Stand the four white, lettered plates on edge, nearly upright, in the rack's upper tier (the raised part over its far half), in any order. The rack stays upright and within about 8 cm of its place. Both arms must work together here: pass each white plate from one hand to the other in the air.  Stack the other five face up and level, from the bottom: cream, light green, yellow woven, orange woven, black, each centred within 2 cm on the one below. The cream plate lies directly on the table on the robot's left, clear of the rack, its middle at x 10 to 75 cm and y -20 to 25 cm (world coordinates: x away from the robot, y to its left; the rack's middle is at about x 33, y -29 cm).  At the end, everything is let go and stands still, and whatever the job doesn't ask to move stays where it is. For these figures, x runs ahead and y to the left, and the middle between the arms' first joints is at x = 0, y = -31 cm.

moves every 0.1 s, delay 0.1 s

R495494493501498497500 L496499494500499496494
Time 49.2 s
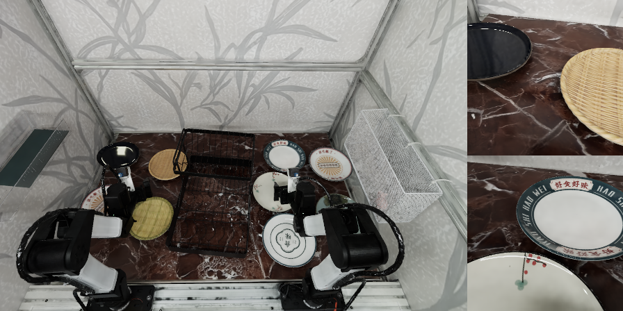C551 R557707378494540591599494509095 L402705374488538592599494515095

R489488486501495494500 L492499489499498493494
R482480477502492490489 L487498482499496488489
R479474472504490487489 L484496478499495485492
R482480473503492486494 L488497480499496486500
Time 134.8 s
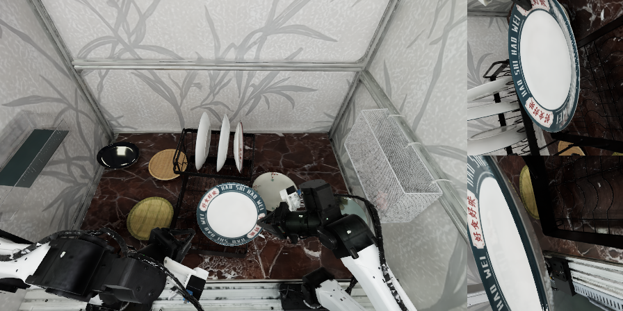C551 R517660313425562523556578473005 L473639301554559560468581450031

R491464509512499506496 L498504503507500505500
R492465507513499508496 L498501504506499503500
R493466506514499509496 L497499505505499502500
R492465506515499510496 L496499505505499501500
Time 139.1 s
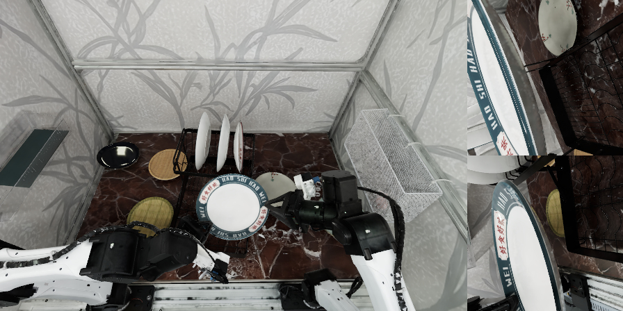C551 R524646318425553538549585478029 L482649313551557564461582457005

R519533497495505497500 L488488494499498498495
R521542505495508498500 L487482492498496495495
R515535503494506498500 L490482494498496494495
R511528504496504498500 L486471494496493489495
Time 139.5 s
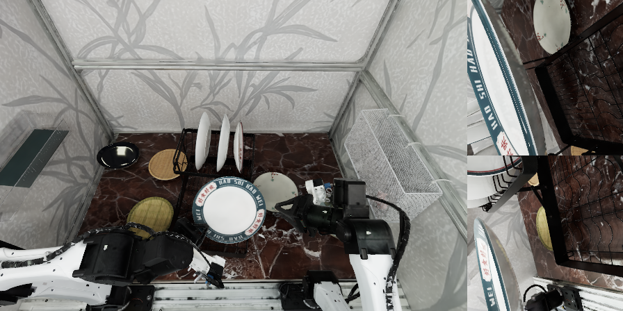C551 R531653320429555544548583472029 L480648311551559563460581456005

R509523505498503499500 L480464493495491486495
R509525505497504499500 L480462493495491486495
R512527506497505499500 L476458498493488483495
R512527507497505498500 L473460503491486483495
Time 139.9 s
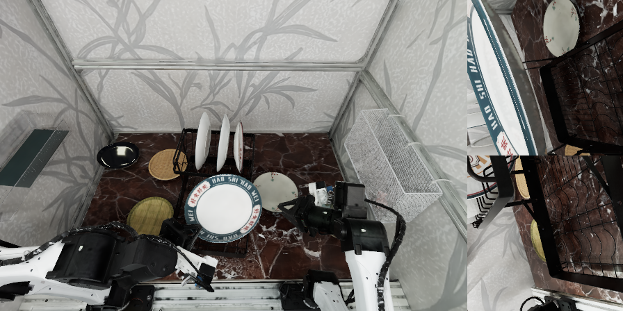C551 R534659323432556547547583469029 L476640307555556562472582451005

R511525505497505499500 L477470505493488487495
R511527505497505499500 L476469508492487486495
R513529507497506499500 L475468511491486485495
R510525504497504499500 L481474510493488488495
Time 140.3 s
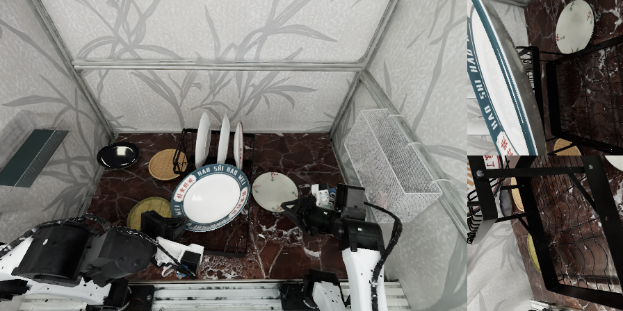C551 R537664327435556551545583466029 L469630308557553563489581442005

R511526505497505499500 L481472513492487486495
R513528507497505499500 L480474515490487486495
R516534509496507499500 L479470519488485483495
R517535509496507499500 L481469520487486481495
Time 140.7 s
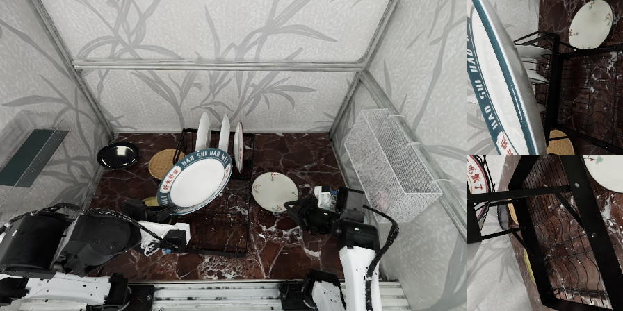C551 R541670330439556555543583464029 L462622312555550567509577436005

R517535509496507499500 L487475520486487481495
R518535509496507498500 L493480520485489482495
R519535509497508498500 L498483521485490481495
R519536509497508498500 L502485522485492481495
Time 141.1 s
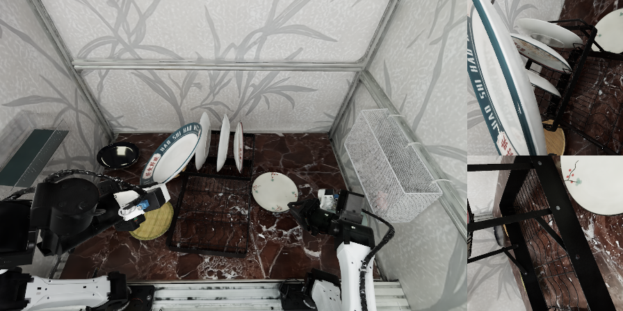C551 R546678335443557559540582460029 L453613319551546572536565433005

R520536509497508498500 L506488525485493480495
R520536509496508498500 L508486526485494478495
R521536509496509498500 L510484528486494476495
R521537508496509498500 L511482531487495475495
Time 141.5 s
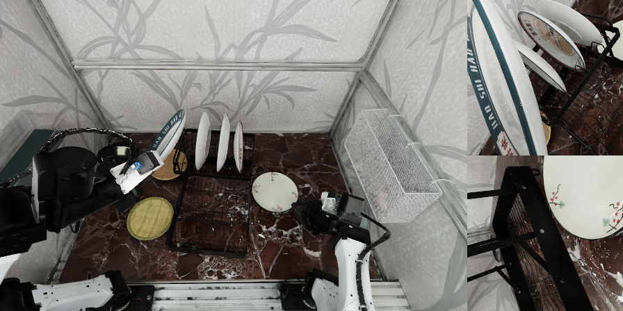C551 R551686339447557563537582457029 L450613328546550573556547432005

R521538507497510498500 L513483534488495474495
R522538507496510498500 L512482535489496473495
R519536507496510498500 L514482537490496473495
R517533509497509498500 L516483540490497473495
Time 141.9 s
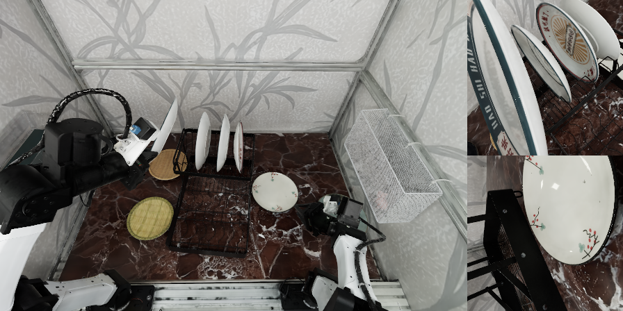C551 R557696343452558566533581453029 L449613340546553571572525435005

R512530509497508498500 L519487542490497473495
R509529509497507498500 L520491543490498473495
R507522505497506498500 L518489529494500479495
R503519504497505499500 L517491526495501480495
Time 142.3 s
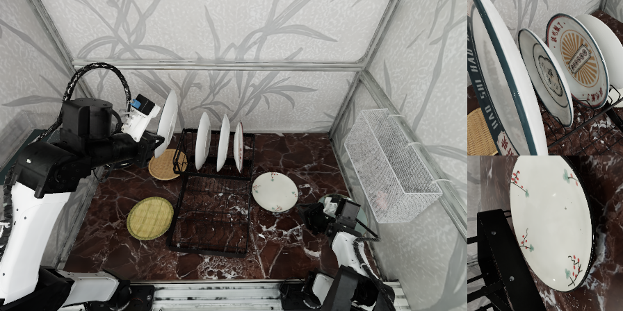C551 R560702347456558568531581451029 L452616352550554568581500441005

R501517502496504499500 L517491524497501482495
R498520501495504500500 L515492525497501482495
R499520498494504500500 L515495524497501486495
R500518495494504499500 L514500522497502488495
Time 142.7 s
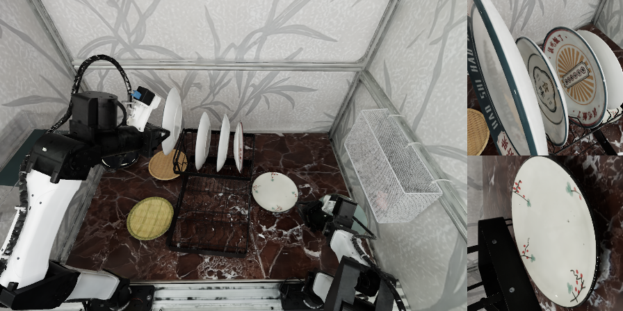C551 R560704350457557570531582452029 L455617358555552566582485444005

R501516494494503499500 L513502519497502490495
R501515492494503499500 L511500516499502491495
R500516491494503500500 L510499515500502492495
R500516490493502500500 L510499514500503492495
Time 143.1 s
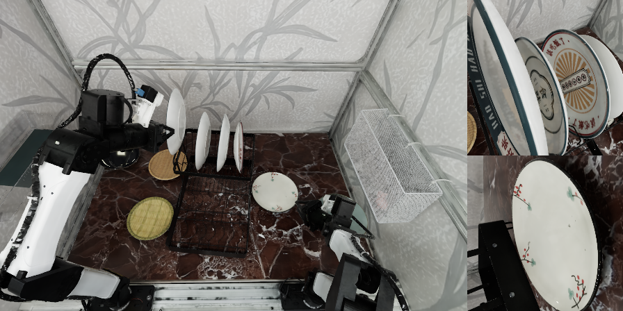C551 R560704351458556571531583453029 L456619361557552564581476447005

R500516490493502500500 L509499515500503493495
R499514491494502500500 L509500515499503493495
R499511492495501500500 L509500514500503494495
R499508494496501500500 L509498510501503495495
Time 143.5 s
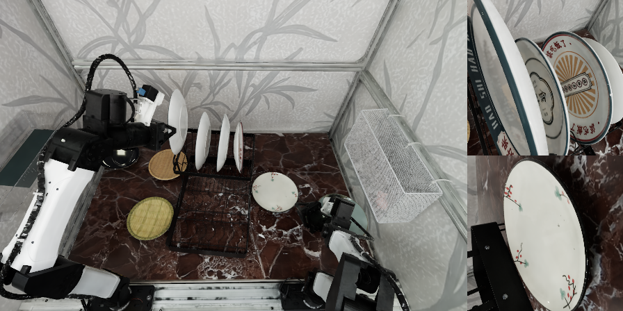C551 R560707350459559570530581449029 L457621363558552563581472448005

R500502498 L508496508502503495495
L507494507502503496495
L507494507502503496495
R500498501 L507494506502504496495
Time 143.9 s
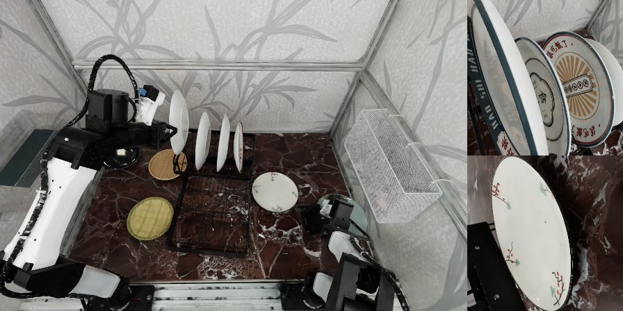C551 R560709349460561568530579446029 L458622364558551563581470449005

R500498501 L506494506502503497495
R500498501 L504494504502502498495
R500498501 L502494501
R500498501 L501494500
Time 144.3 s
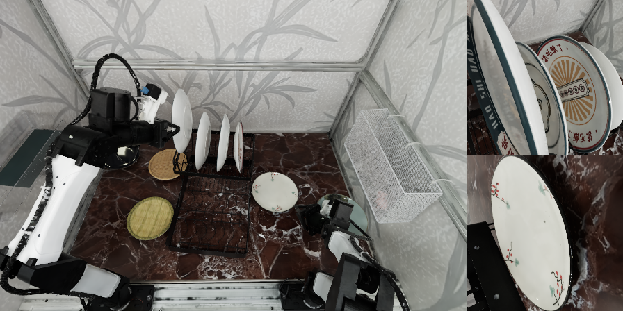C551 R560709348460561568530579446029 L459622366561550561579469447005

R500498501 L500494499
R500498501 L499496499
R500498501
hold
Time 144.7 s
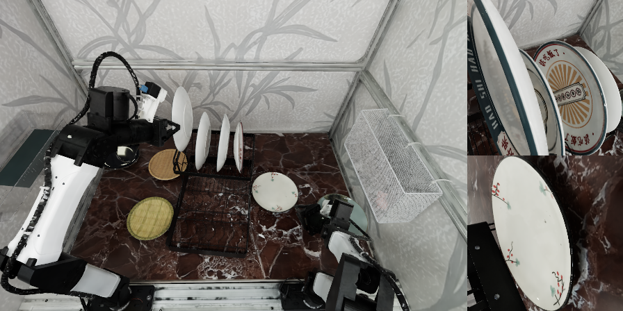C551 R560709349460561568530579446029 L460620366562548562578469446005

hold
R496512505 L498509500501501501495
R493524509 L496517500502501502495
R491537511 L495524500503502503495
R493539513 L494525498504503504495
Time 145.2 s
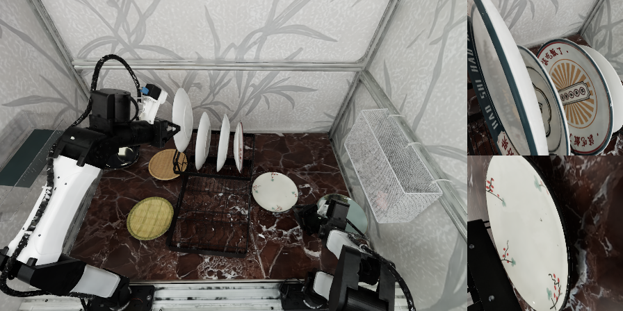C551 R557713349458562566530578445029 L459624367562549562578469446005

R498520518505502498500 L496517497506503503495
R501503521508502498500 L497511497507503502495
R500500517505503498500 L499509497506503501495
R497501517502503498500 L499509497505502501495
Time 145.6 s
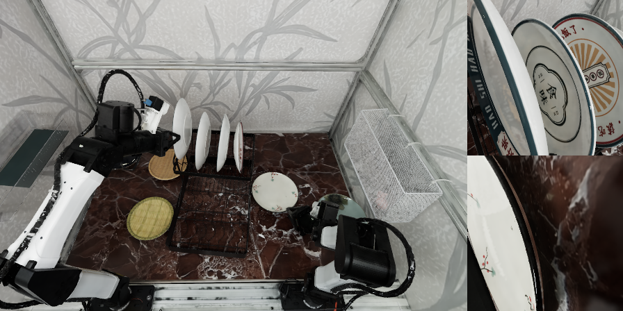C551 R555721353457561567530579447028 L457632367561551561579471445005

R496501518501503499500 L500512497504502501495
R497501519 L500514497503501501495
R501502514500503499495 L498516497503501501495
R503504508500503499495 L498517497503501501495
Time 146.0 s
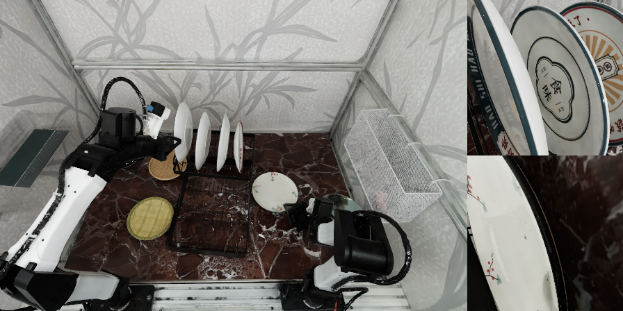C551 R552721357457560568530580448028 L457637367561550561578472445005

R505506503500502499480 L496518497504501501495
R505507502501502499483 L496518497503501500495
R504506502501501499485 L498512496503502500495
R504503502501501499493 L500505496503502500495
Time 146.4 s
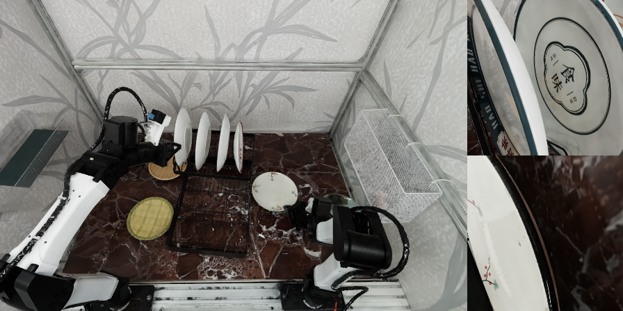C551 R552722358458560568529580447007 L456643368561550562579473445005

R504503500500501499493 L500501495
R504504499500501499494 L500501495
R503504499 L500500495
R507502499 L500500495501502501519
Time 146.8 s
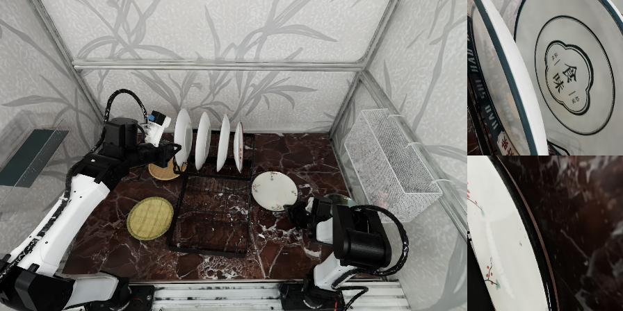C551 R552721358458560568529580448007 L456644368561549563579473444005

R512500498 L500500495501502501519
R512489496502501500494 L494497489500501501515
R509479495505501502494 L486501483496500502500
R507468494507500502494 L478503475492499501500
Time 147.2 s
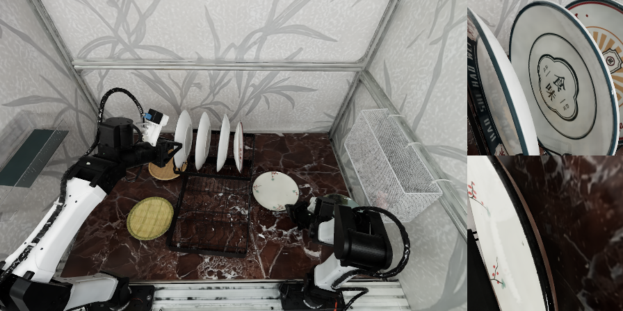C551 R554719358457558570528582450005 L456639367563543565577477441022

R506462492508500503495 L474504467488498500500
R501463498509498502495 L482510472487499501500
R499462501509496500495 L490517472484499498500
R496465500507494499495 L495523473480499496500
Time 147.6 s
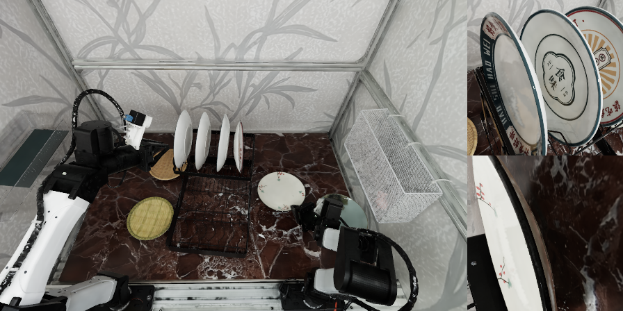C551 R558714355461558572525582448005 L449634359563541566578476442022

R498463497505494497495 L494528471477498494505
R500456500506495495495 L495531469475496492505
R503451500506495493495 L497536469473496491500
R504450497505496492495 L499539470472496490500
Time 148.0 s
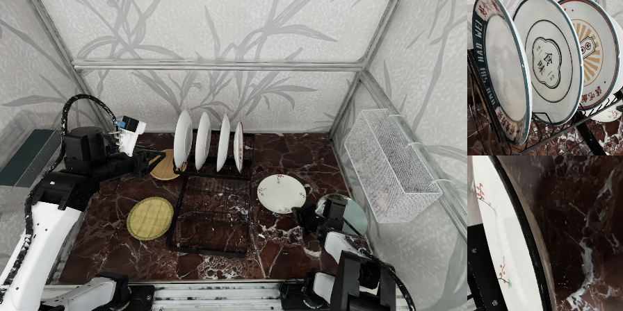C551 R557709350461562569528579445005 L448634352565542563576467444027

R505451490503496492495 L500540472472496490500
R505451484501497491495 L501540472472495490500
R504450479500496492495 L501538473473495491505
R502448477499496492495 L501536473473495491505
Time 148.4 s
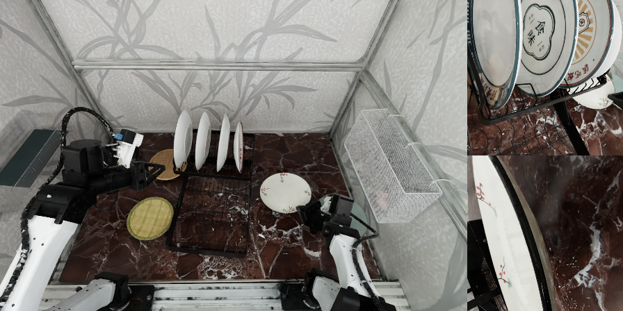C551 R559699345466567566535574443005 L448639343568545558573452451028

R501456482500496494495 L502532479476497493500
R498457480500495495495 L502532480477497493500
R497457477499495495495 L502532480477497494500
R497455477500495495495 L502532479477497494500
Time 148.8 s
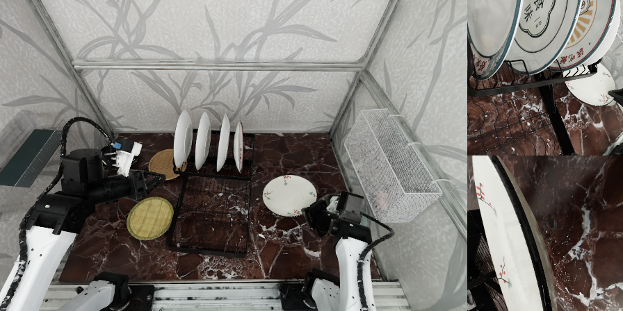C551 R560689337469573560540568438005 L449643338570545555570442458031

R494450476502493496495 L502530479478497494500
R490451474501492497495 L502530479478497494500
R486453471500491498495 L502532478477497494500
R477456470499489500495 L503531478477497494500
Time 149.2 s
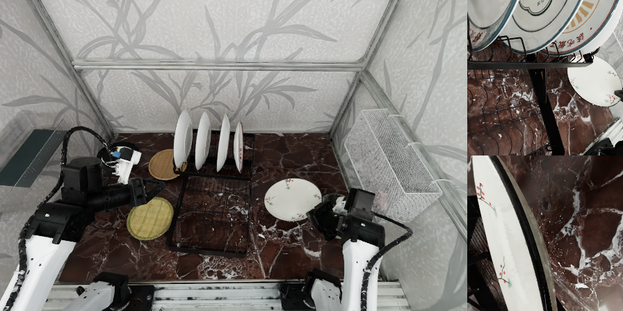C551 R560679329471578555546562436005 L449646333572545552566434465031

R471461469498487501495 L503531478476497494500
R467465469498486503495 L503531478476497494500
R460474472498484506495 L503532477476497494500
R456482476499484508495 L504533476476498494500
